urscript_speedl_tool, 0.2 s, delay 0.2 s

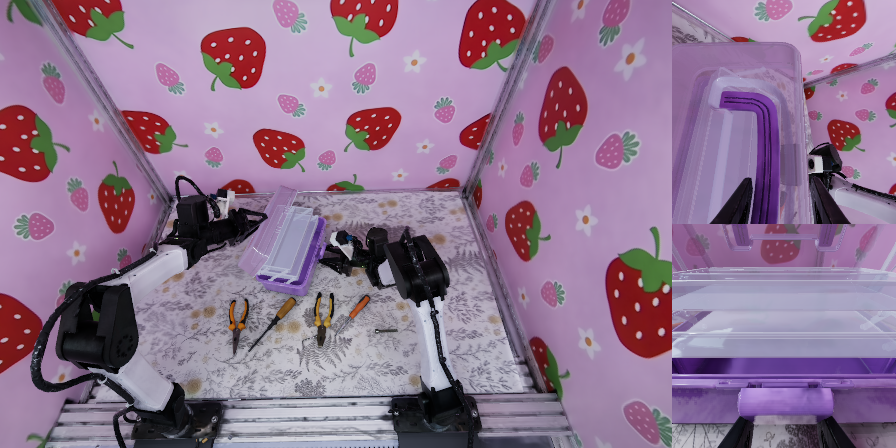R -64 834 550, -96 14 23, 24 0 97, 45. L -236 686 570, 74 35 57, 51 -85 -13, 42. Camera 900, -3 78 63, 100 3 0

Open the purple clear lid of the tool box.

speedl(in_tool([0.001, 0.000, 0.001, 0.00, 0.00, 0.00]), a=5) # right
rq_move(255) # right
speedl(in_tool([0.074, -0.053, -0.071, -0.49, 0.04, -0.51]), a=5) # left
rq_move(255) # left
